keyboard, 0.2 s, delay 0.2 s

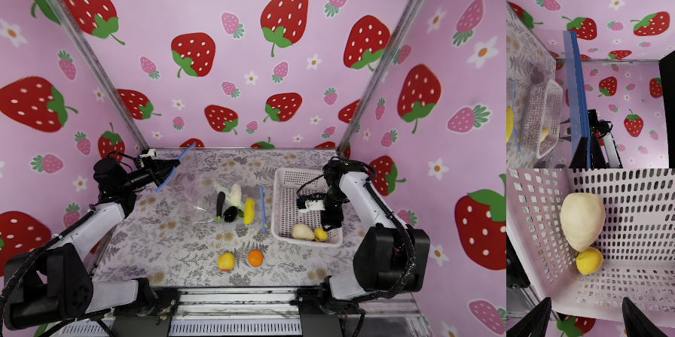R 265 652 292, 0 99 -14, 18 13 97, 74. L -271 489 429, 82 1 57, 0 -100 2, 3. Camera 796, 0 77 64, 100 0 0

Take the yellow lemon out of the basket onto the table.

R> d4 f1 x1 L> x3
